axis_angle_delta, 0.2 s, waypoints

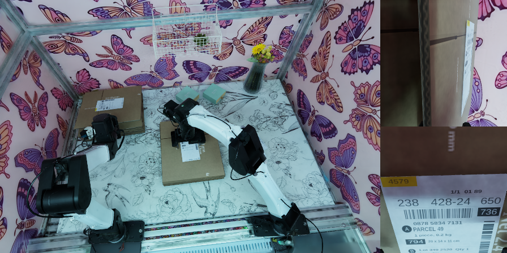R 328 24 72, -4 -1 -100, 9 -100 0, 94. L 442 369 117, 84 26 -48, 48 7 87, 30. Camera -82 12 876, 53 0 -85, -4 -100 -3

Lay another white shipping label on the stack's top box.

right position: 0.2 0.4 1.8; rotation: 0.21 -0.98 0.00 1.7; gripper: 9.5
left position: -3.5 0.1 -2.0; rotation: -0.04 0.99 0.13 9.7; gripper: 3.0
